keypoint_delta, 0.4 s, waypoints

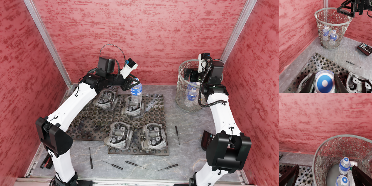R 295 523 641, -13 30 95, 99 6 12, 89. L -18 531 565, 80 44 42, 47 -1 -88, 29. Camera 882, 0 74 67, 100 0 0

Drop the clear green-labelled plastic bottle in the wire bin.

R443544467400464396359465514 L500500500493501513507500487
